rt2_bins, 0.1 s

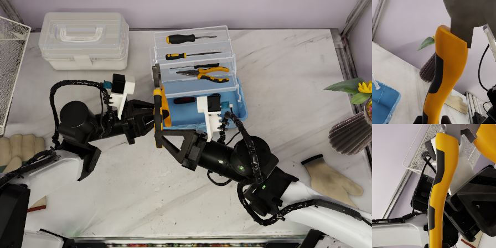R 225 48 292, 38 92 5, 46 -14 -88, 9. L 303 55 242, 23 -97 6, -88 -18 44, 12. Camera 1 4 855, 41 0 -91, 0 -100 0

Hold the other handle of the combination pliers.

0 130 127 123 128 118 129 255 124 128 128 128 139 126 255
